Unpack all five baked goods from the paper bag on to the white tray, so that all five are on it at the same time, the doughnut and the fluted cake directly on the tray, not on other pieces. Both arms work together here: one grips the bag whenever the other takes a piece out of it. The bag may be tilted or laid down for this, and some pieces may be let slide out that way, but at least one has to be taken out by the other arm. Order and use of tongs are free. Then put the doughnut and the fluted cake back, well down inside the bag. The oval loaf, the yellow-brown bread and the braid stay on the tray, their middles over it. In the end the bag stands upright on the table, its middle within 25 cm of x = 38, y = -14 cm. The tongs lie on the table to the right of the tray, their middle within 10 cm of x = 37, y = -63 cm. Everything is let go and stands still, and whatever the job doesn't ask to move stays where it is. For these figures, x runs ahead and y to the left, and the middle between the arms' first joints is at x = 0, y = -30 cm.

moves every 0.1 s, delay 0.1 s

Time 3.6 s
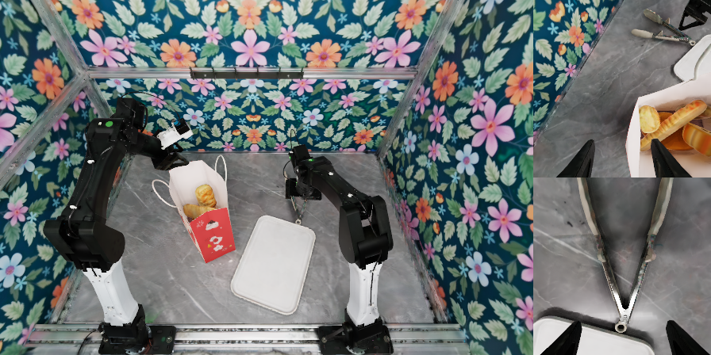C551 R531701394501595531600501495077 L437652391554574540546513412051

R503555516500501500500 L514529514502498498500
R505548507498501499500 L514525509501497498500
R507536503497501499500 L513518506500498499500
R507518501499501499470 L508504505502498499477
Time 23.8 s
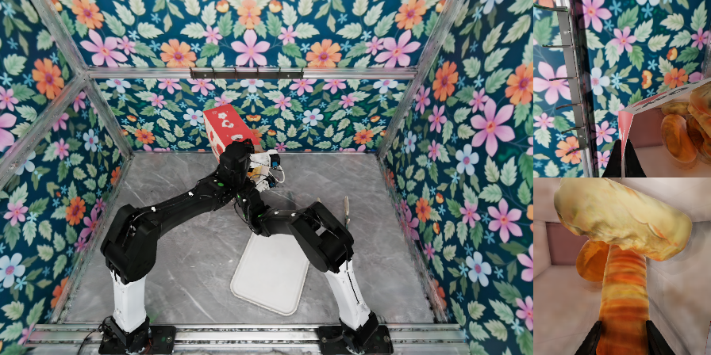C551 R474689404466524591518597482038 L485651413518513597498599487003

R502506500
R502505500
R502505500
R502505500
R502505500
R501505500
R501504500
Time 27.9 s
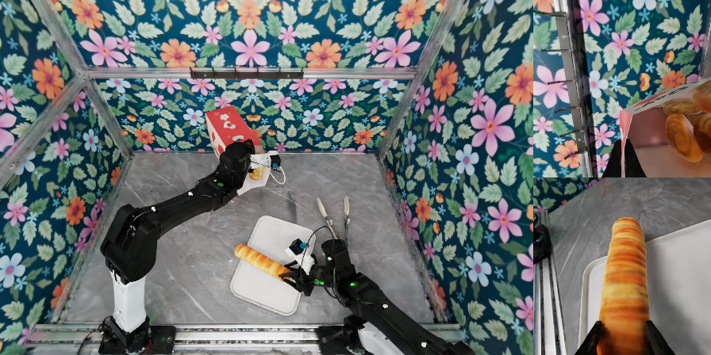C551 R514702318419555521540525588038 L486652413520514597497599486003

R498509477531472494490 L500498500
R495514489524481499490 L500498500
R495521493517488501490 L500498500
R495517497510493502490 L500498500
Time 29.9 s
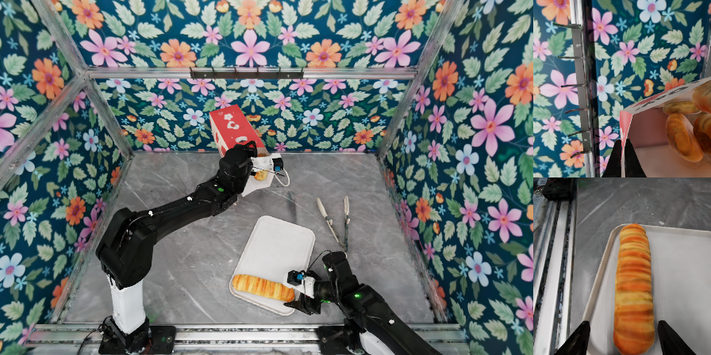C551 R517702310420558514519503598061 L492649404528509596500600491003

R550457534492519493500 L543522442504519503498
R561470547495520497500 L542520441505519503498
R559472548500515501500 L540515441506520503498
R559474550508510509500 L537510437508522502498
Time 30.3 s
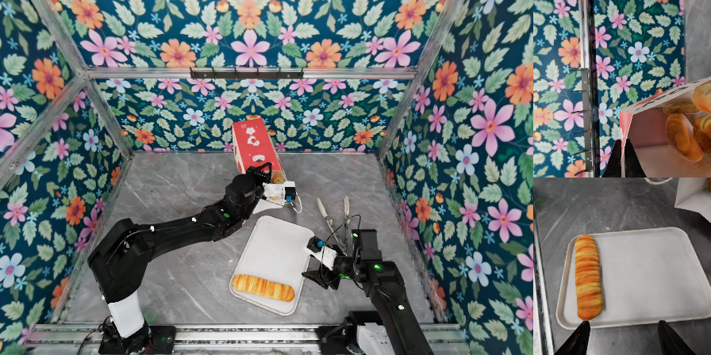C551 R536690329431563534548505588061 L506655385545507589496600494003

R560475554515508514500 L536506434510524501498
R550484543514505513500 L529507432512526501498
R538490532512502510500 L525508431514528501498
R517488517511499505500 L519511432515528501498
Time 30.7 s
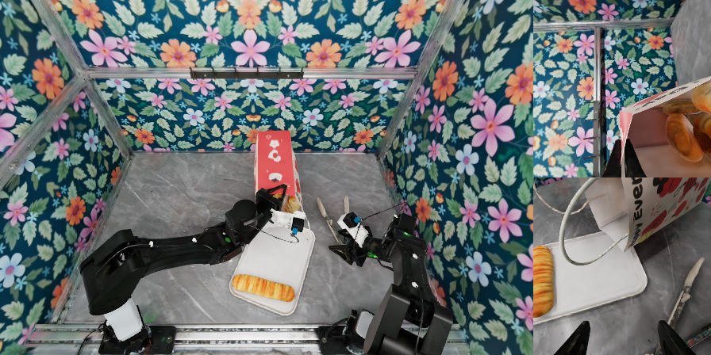C551 R556689345430553548559505581061 L515656364566500575496600503003

R506487508507498503500 L515511432516528501498
R500488502504498502500 L510511436516524500498
R499490501502499503500 L506510440516521500498
R500491500500500503500 L502508453516513499498
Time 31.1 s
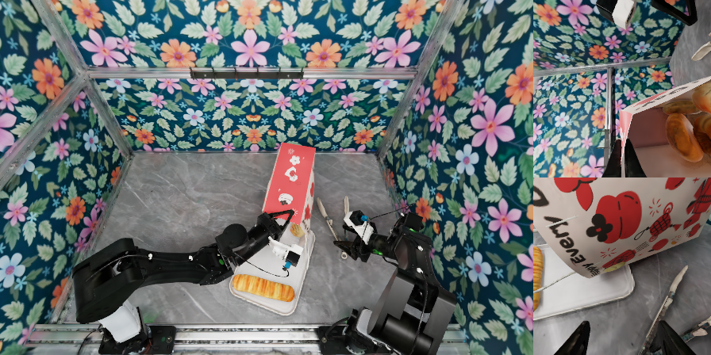C551 R557687347429549550557499582061 L519660345582493557497599515003

R500492500500500503500 L499507465515507499498
R500493499 L497507473515503499498
R499496498 L497511476515501501498
R499500498498500502500 L499519479512501504498
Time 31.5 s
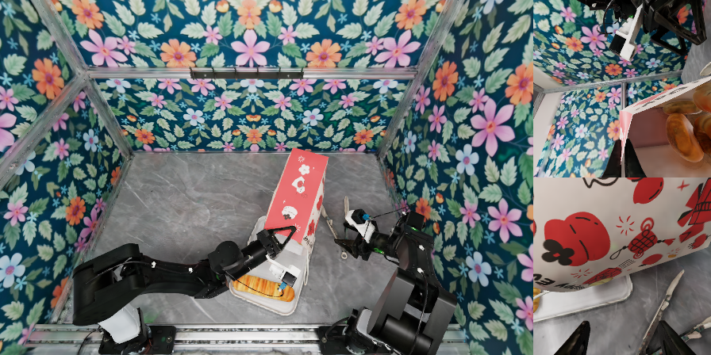C551 R557685347428547550557499582061 L519658335585483550502596528003

R499501499 L501527484509500506498
L501530491505500507498
L501530496503500507498
L500528498501500507498
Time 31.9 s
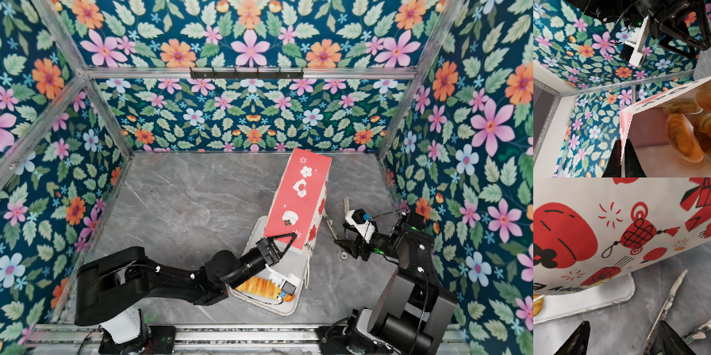C551 R557685347427547549556501583061 L519658332585480548503594534003

L501527498501500507498
L501527498501500507498
L501528498501500507498
L501525498500501506498
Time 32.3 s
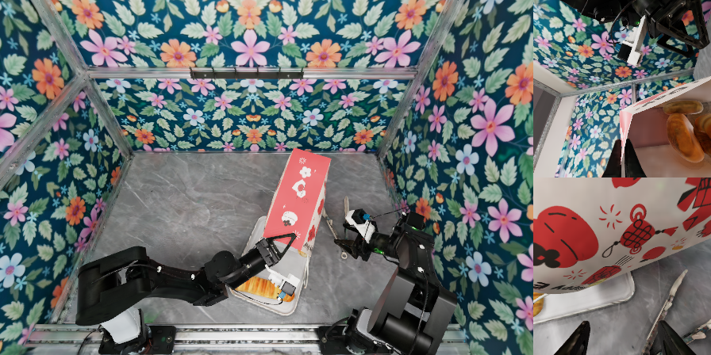C551 R557685347427547549556501583061 L519660332585481549501594535003

L501516498500501504498
L501505498
hold
hold
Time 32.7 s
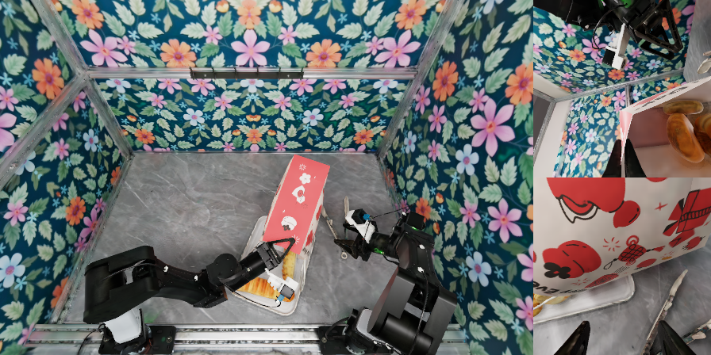C551 R557685347427547549556501583061 L519664332586484549497593535003

hold
hold
hold
hold
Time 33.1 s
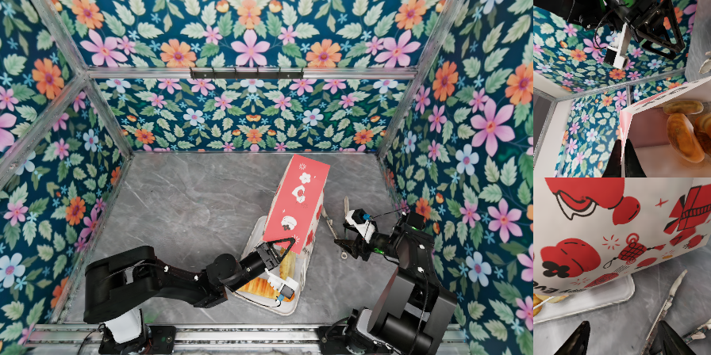C551 R557685347427547550556500583061 L519664332586484549497593535003

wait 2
L509504502498501502498
L518506505497502504498
L525505517495503504498
L527501527494505503498
L522497535493507502498
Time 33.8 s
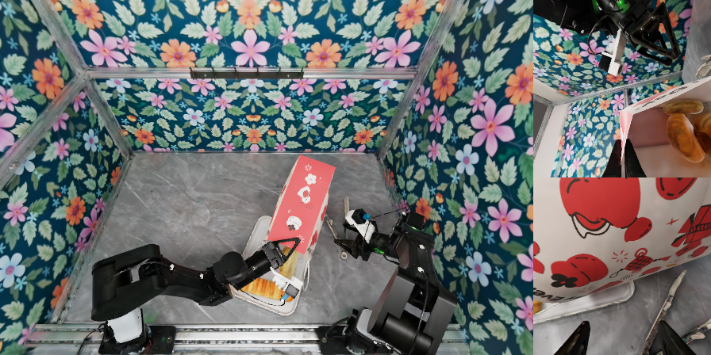C551 R557685347427547550556500583061 L525665334588486546497594534003

L514498542493507502498
L498496540494510502498
L487495534495513501498
L475496526497513501498
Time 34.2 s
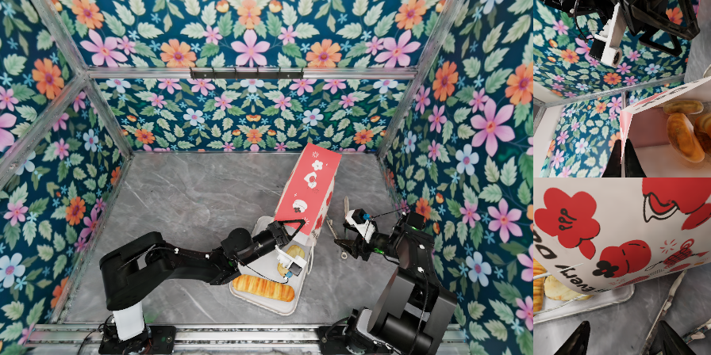C551 R557685347427547550557501582061 L525664348590488542498595531003

L468493520499512500498
L470494511500508499498
L472495504500505499498
L482489498501503498498
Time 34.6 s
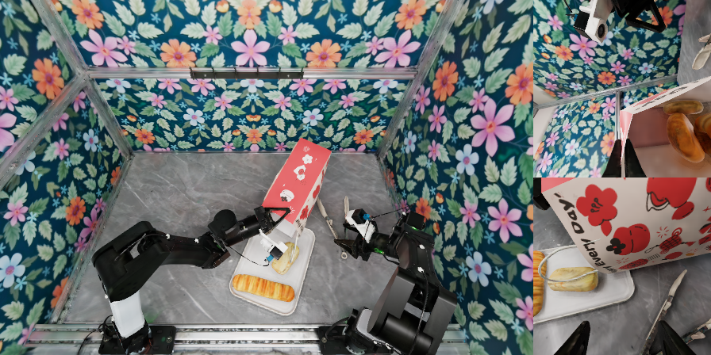C551 R557685347427547550557501582061 L515668357592492538496596528003

L489482497502502496498
L494482496502502496498
L495482497501501496498
L495483498501500496498
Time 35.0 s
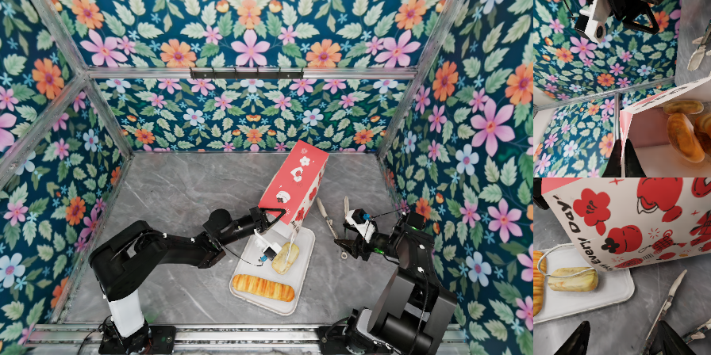C551 R557685347427547550557501582061 L514667356593492535498596529003

L495484499501500496498
L495485500501499497498
L496489501
L497495502
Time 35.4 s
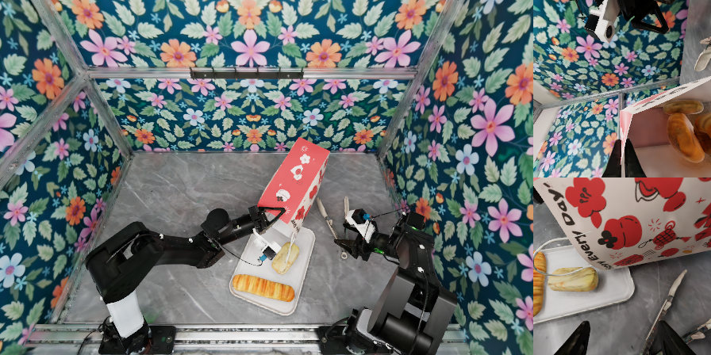C551 R557685347427547550557501582061 L514663355593488534501595530003

L498501502
L500504502
L500504501
L501503500
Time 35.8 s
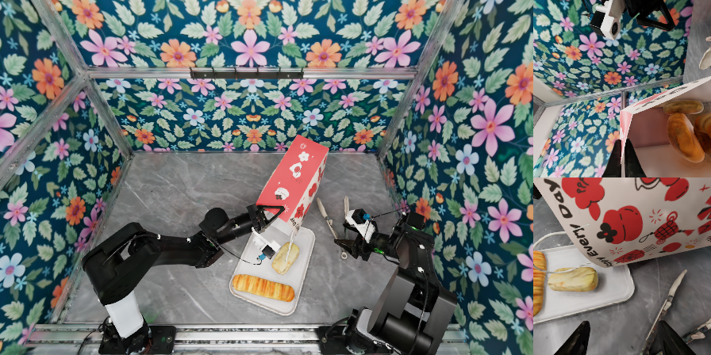C551 R557685347427547550557501582061 L513662355593488535501595530003

L501503500
L501503500
L501503500
L501503500
L501503500
L501503500
R495507488494493492500 L500506510496499503498
R490513476488486485500 L499509521493499505498
R484517465487473473500 L496507538489496506498
R480521457486464465500 L495500552488494506498
R479522456488459460500 L494497559488494505498
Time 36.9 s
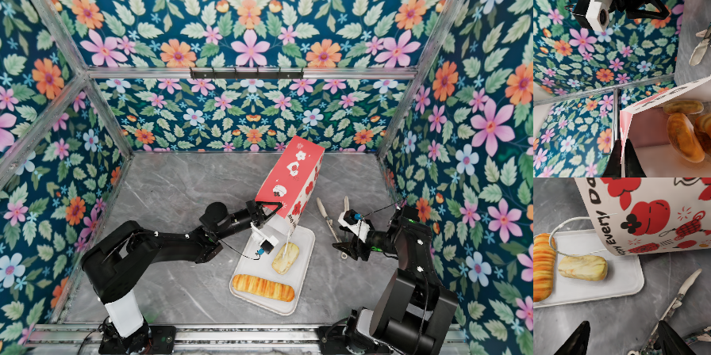C551 R552687342430565531538497592061 L511663364592494539497597524003

R482520457490458458500 L494500560487494505498
R481518466495457460505 L494509559485494506498
R480515476499457461505 L494514557483495506498
R474515492504456466510 L493512556483495505498
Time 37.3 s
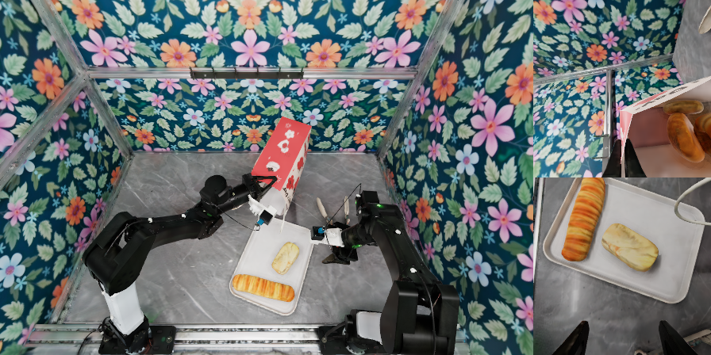C551 R540691332452588499488495599066 L507658383588499548493599515003

R470517505507455470507 L492508557484495504498
R465519517510454474514 L493503547488495502498
R462518525514452477510 L495500537492496501498
R465526526514458482511 L500504520494499501498
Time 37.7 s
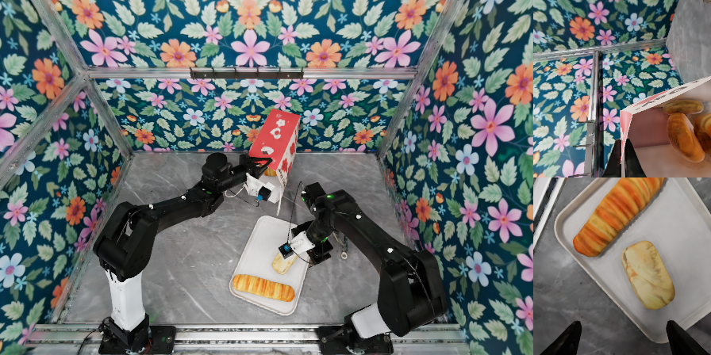C551 R524695334479597488440497580082 L503656399584504554491599506003

R471534523513464487506 L503508511495500501498
R487541514509477491500 L504509506496501501498
R497542510506487495500 L503508505496501501498
R505539505504494496500 L503506505
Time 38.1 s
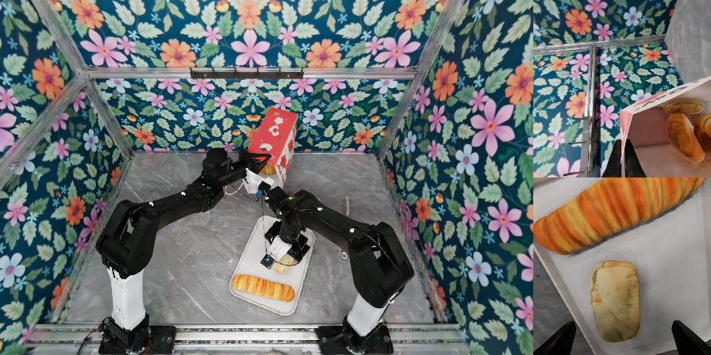C551 R514705339489599493420496560087 L503657401584506554490599504003

R509539499501496496500 L503505505
R510532497499497495500 L502503504
R511526495499497495500 L501502502
R510518495499497495500
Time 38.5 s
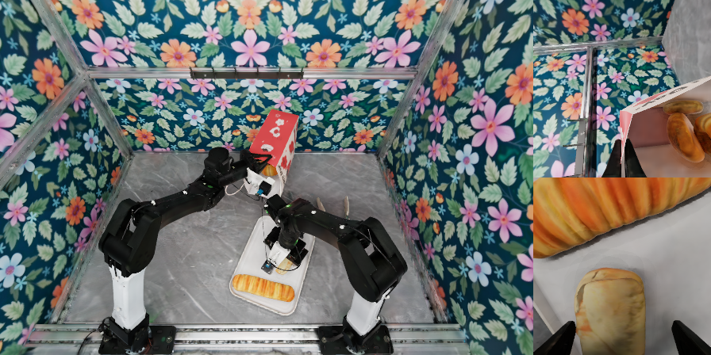C551 R515714339490599492419497559087 L504659402584508553490599501003

R510513495499497495500
R510510495499497495500
R510509495499498495500
R510509494499498496500
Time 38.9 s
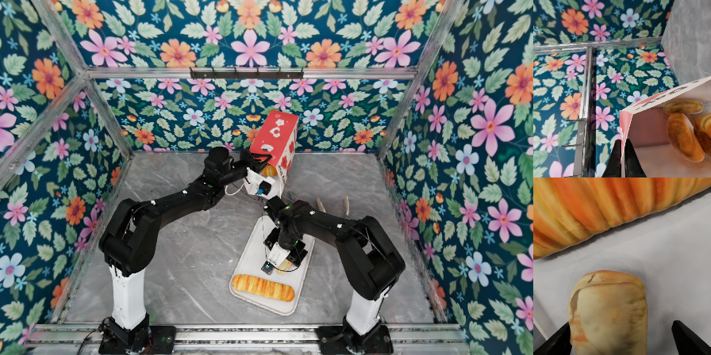C551 R515715339490599493419497559087 L504658402584508553490599501003

R511509494498498495500
R509508495498498496500
R506505496499498497500
R505503497
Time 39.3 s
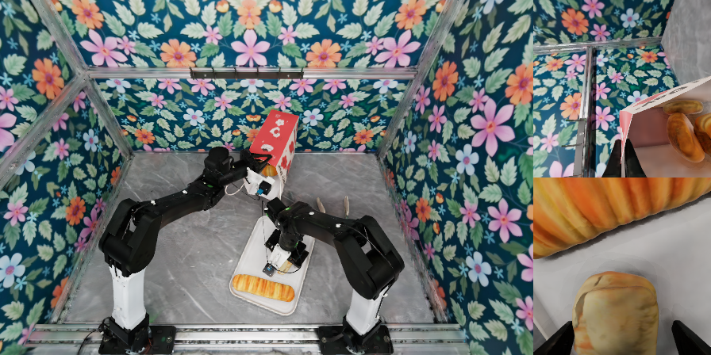C551 R517717338494599492418499557087 L504658402584508553490599501003

R503501497
hold
hold
hold
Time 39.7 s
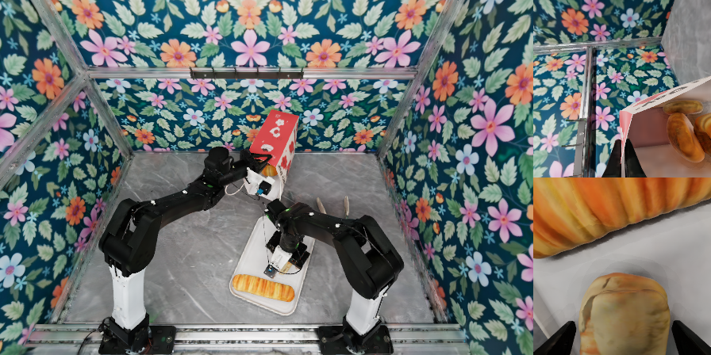C551 R517717338495600492418500557087 L504658402584508553490599501003

R500499499500500500461
R500499499500500500461
R500499500500500500478
hold
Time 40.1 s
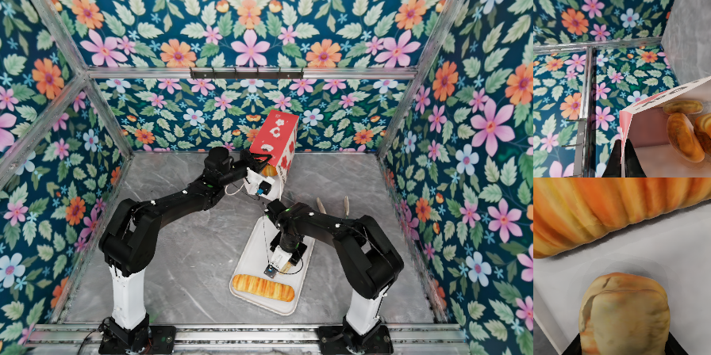C551 R517717338495600492418501557053 L504658402584508553490599501003

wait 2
R500491499499501500506
R501482498
R499480497500518501500
R495479499503534502500
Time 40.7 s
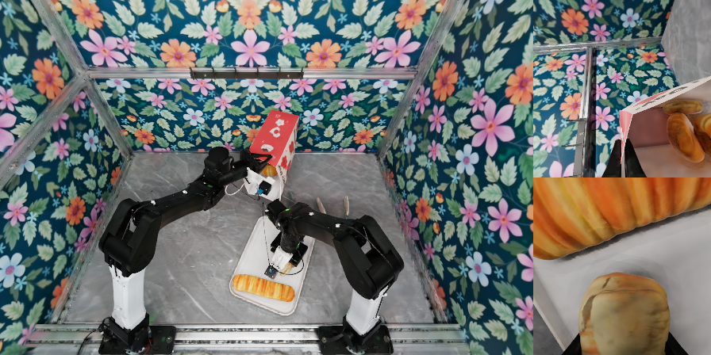C551 R519716336497599489419504558053 L504658402584508553490599501003

R494484499504549503500
R496491496503558503500
R497497492502562502500
R495498494503565502500
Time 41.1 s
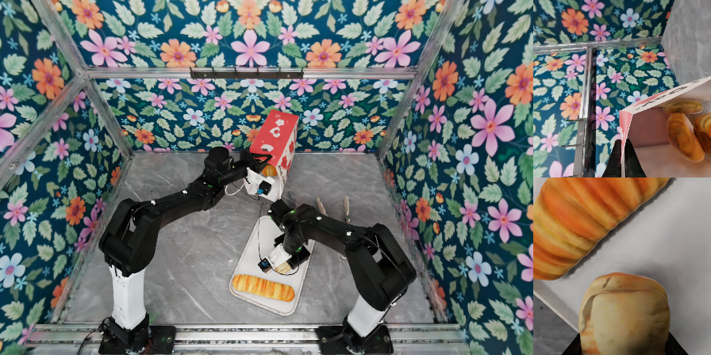C551 R519713333494600494455503589053 L504658402584508553490599501003

R493497497504566503500
R492496499505567504500
R492502500504553504500
R491508500504539505500
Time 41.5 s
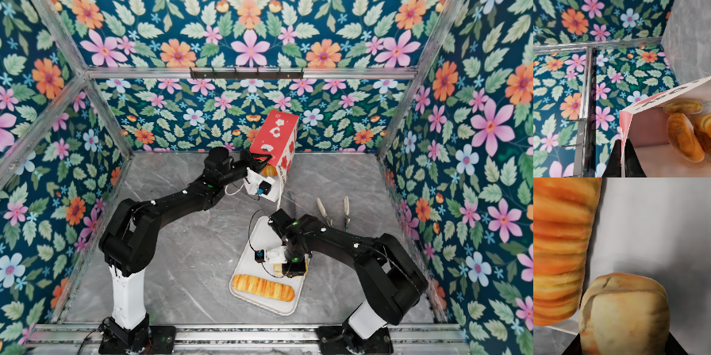C551 R519714329494600499512502599053 L504658402584508553490599501003

R490508497504525504500
R488504494503515504500
R488501492502509504500
R490501492501506504500
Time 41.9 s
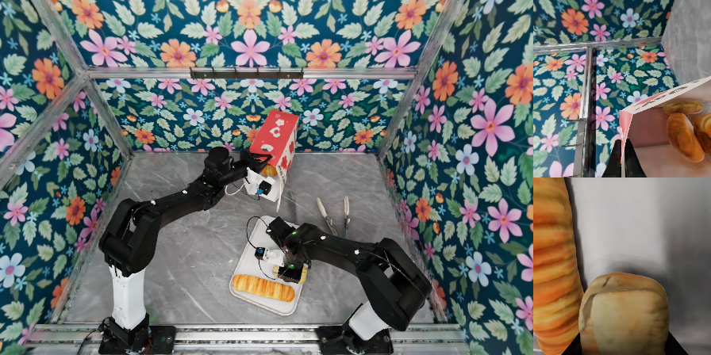C551 R518716326494600502528500596053 L504658402584508553490599501003

R493501495501505503500
R494499498501504503500
R495498501501503503522
R495498502501503503522
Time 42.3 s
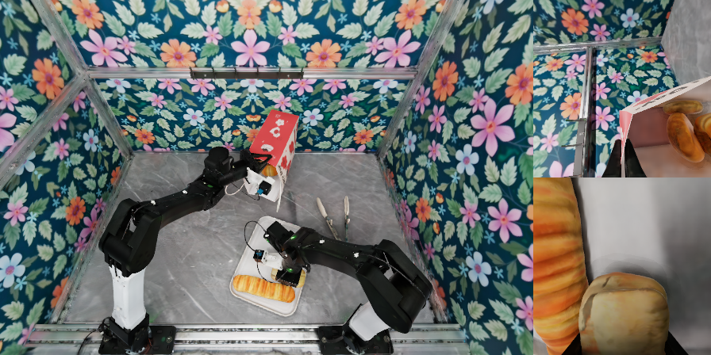C551 R518717325493600502530500595061 L504658402584508553490599501003

R495498502501502503514
R494497502501502503500
R494497502501502503500
R494497503501501503500
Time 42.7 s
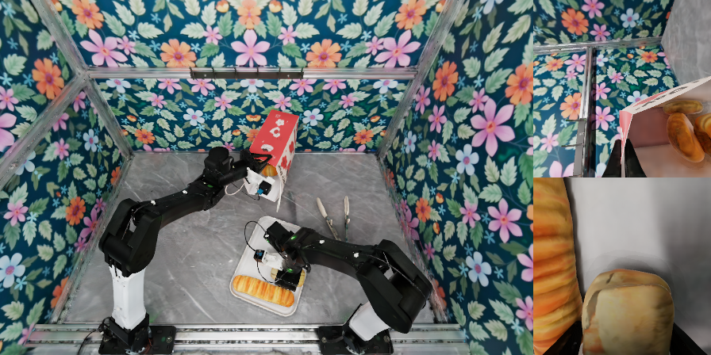C551 R518717325494600502532500595074 L504658402584508553490599501003

R494498502501500503500
R496498502
R502488496499500500500
R509479491496500497500
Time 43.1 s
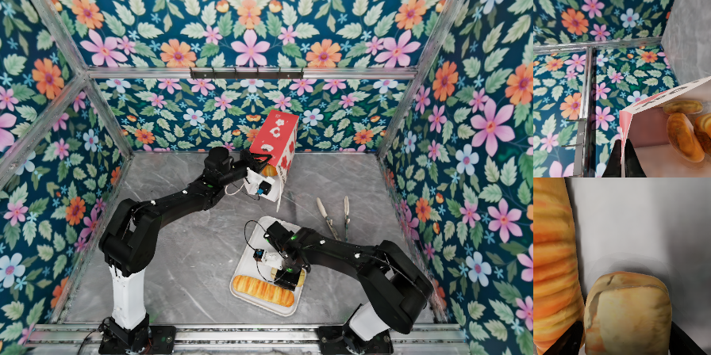C551 R517716325491600503533500595074 L504658402584508553490599501003

R509460491497500500500
R507446495498500504500
R514444498503502518500
R525450499507503529500
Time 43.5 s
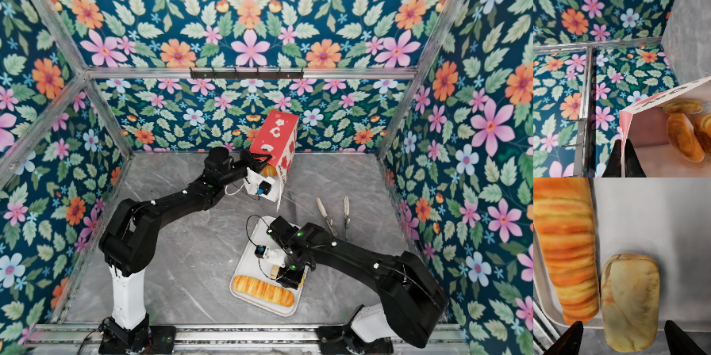C551 R518702324484599504534502594074 L504658402584508553490599501003

R538463493508503535493 L502496490505500498498
R540474487508501537493 L505492480509501496498
R538479489511499537491 L509493461512502495498
R536478494514499537495 L512492446513504495498
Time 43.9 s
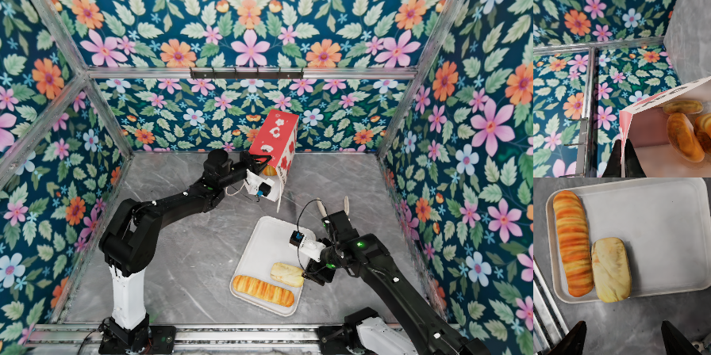C551 R536691324453585522550505587066 L504661399584505553491600504003

R531483498516495527500 L514484434516505494498
R525490500516491517500 L513472432519505492498
R507494497512487510500 L509466434521504490498
R498495496509488506500 L506469437521503490498
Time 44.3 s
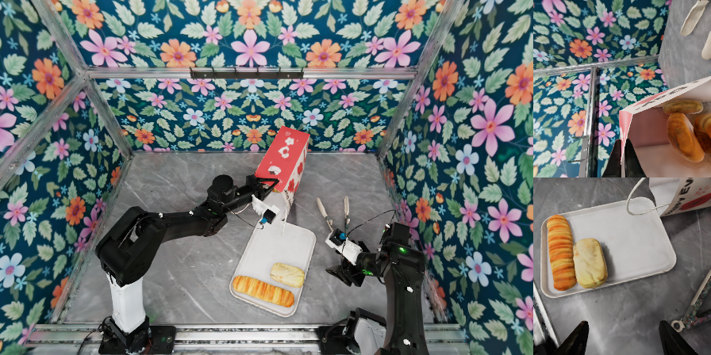C551 R550688326440572536554503584064 L510665379588499547493599514003

R492494496506491504500 L505478438519503491498
R493494497504494504500 L505486440517503492498
R494496498501496504500 L500487455517500493498
R495497498500498504500 L495486467517497494498
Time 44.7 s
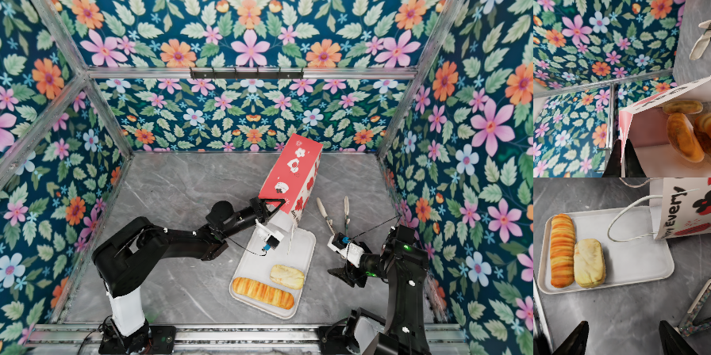C551 R549688325437569535547498588064 L515667360591491540499597525003

R496497498499499503500 L493487476517496494498
R498498499 L493491480516495495498
L495496484513495498498
L497503488509496500498
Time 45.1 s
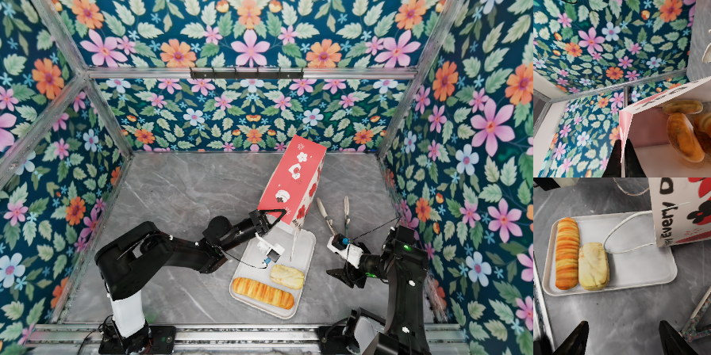C551 R548687325435568534546500589064 L514665354590481540502592538003

L499506490506497502498
L499507493505497502498
L498507493504497502498
L499506493504498501498
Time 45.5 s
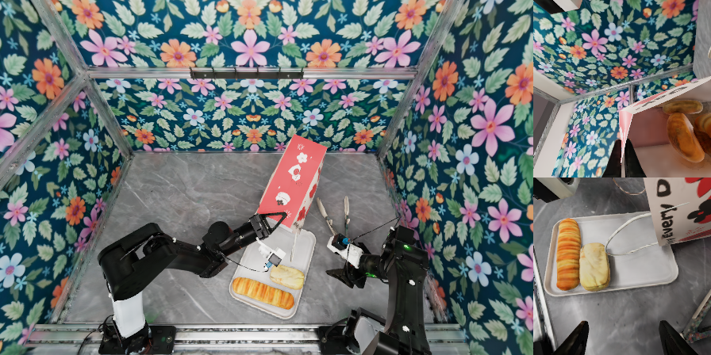C551 R548687325435567534546500589064 L515665352589480540501590543003

L499506492504498501498
L499506492504498502498
L499506492504498502498
L499505492504498502498
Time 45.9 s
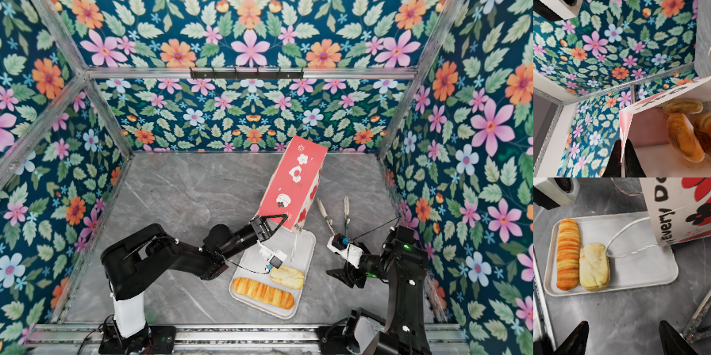C551 R548687325435567534546500589064 L515666350589480540500589545003

L499505493504497501498
L499506492504497501498
L499507492504498502498
L498506492504498501498
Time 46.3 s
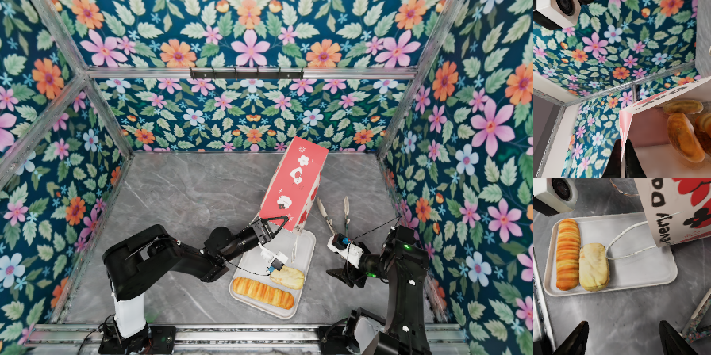C551 R548687325435567534546500589064 L516667349589480541498588547003

L497503493504498501498
L497503493504498500498
L497501494504499500498
L497499495504499499498
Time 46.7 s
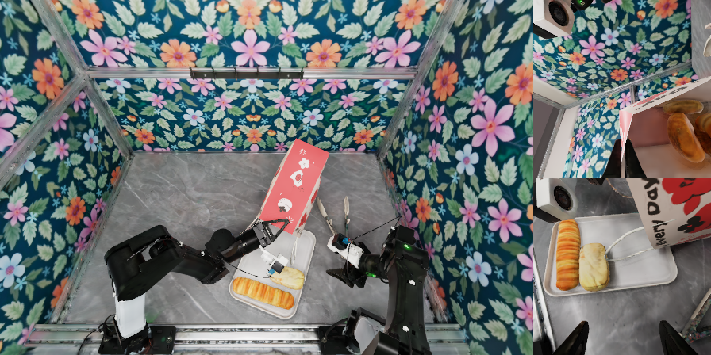C551 R548687325435567534546500589064 L516669349589481541496588548003

L496497495504499499498
L496497495503499498498
L496497495503499498498
L497496495503499498498
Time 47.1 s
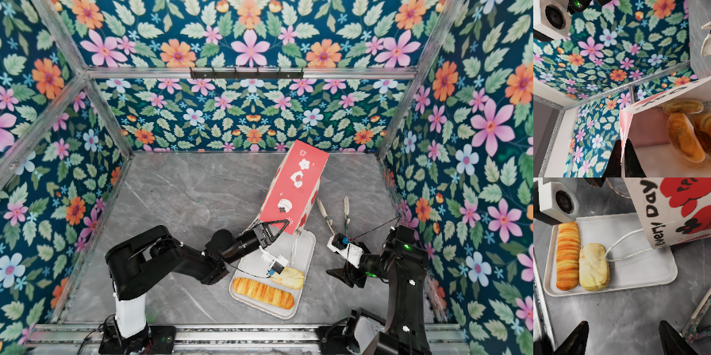C551 R548687325435567534547500589064 L516670348589483542495588548003

L497493496503500497498
L497492497503500497498
L497492498502500497498
L498492499502500497498
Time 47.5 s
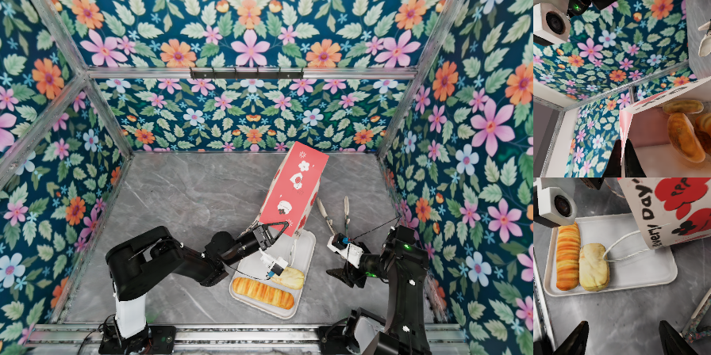C551 R548687325435567534547500589064 L516670347589482542494587549003

L498491499502500497498
L498492499502500497498
L498492499502500497498
L499492502502500497498
L499493505502500497498
L500495510
L502496513501501497498
L503497517
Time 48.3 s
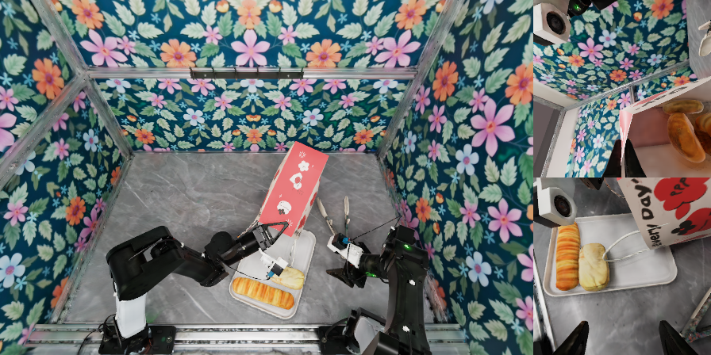C551 R548687325435567534547500589064 L516670348589481542495587550003

L503498519499501498498
L501492507500502498498
L497486497501502497498
L497486492500501497498
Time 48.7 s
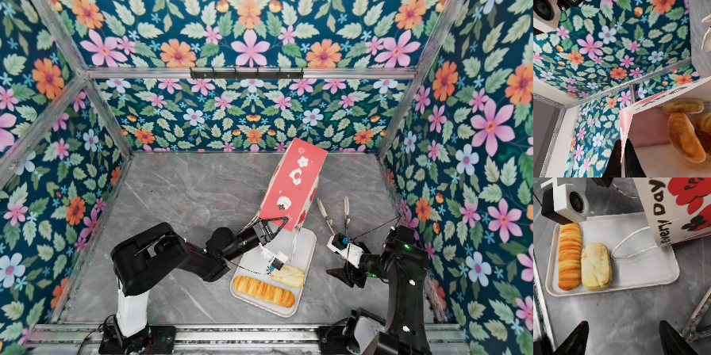C551 R548687325435567534547500589064 L516670351589480542496587550003

L496486489499499497498
L490484470498500498498
L486482452497502498498
L497484479499502497498
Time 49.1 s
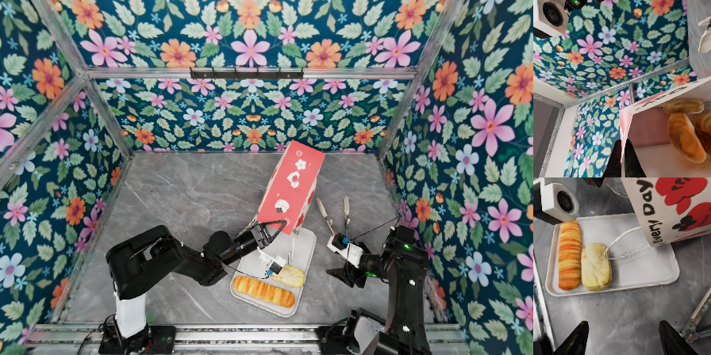C551 R548687325435567534547500589064 L513669343589482542495588548003

L511486518502501496498
L505490515500499497498
L491493489498498499498
L493497485
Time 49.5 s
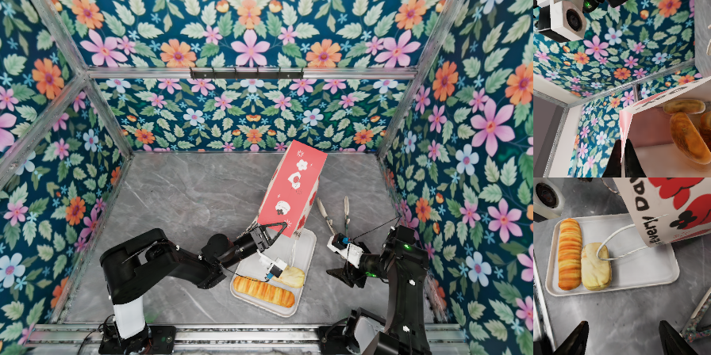C551 R548687325435568534547500589064 L513668345588481544495588548003

L506493498501502499498
L510488513502501497498
L507490514502500497498
L504495506
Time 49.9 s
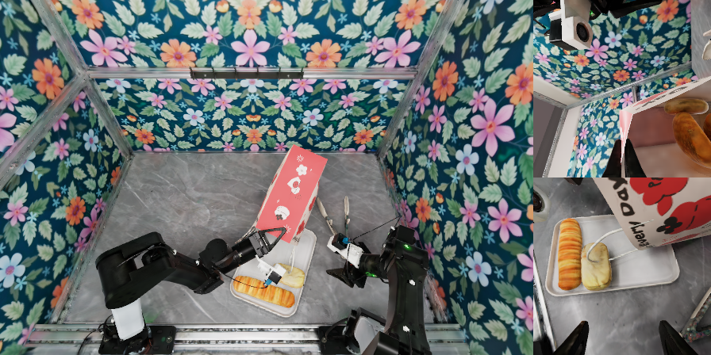C551 R548687325435568534547500589064 L514667343588481542496588548003

L504496503
L504495503
L503494502
L503493502
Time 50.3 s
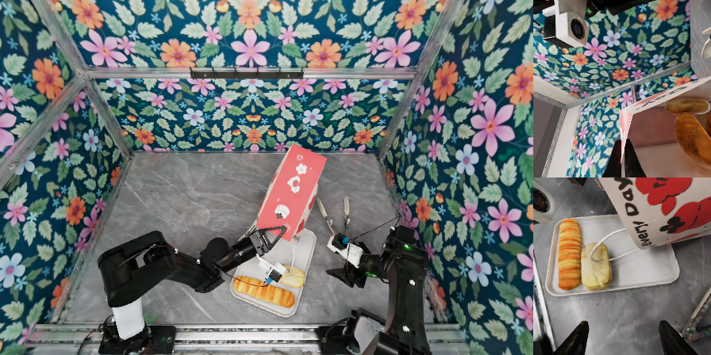C551 R548687325435568534547500589064 L514668343589481542496588548003

L502495501
L501497501
hold
hold
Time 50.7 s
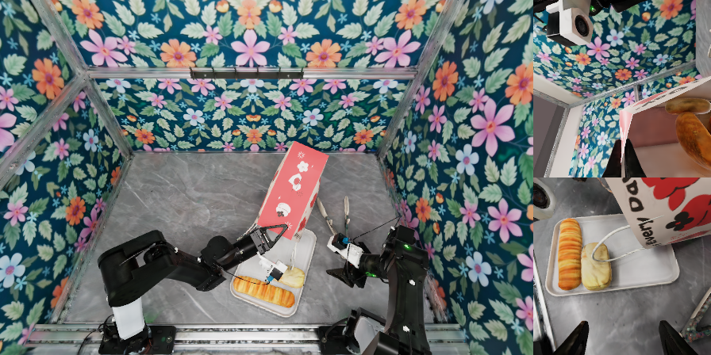C551 R548687325435568534547500589064 L515666343589479541498587549003

hold
hold
hold
hold
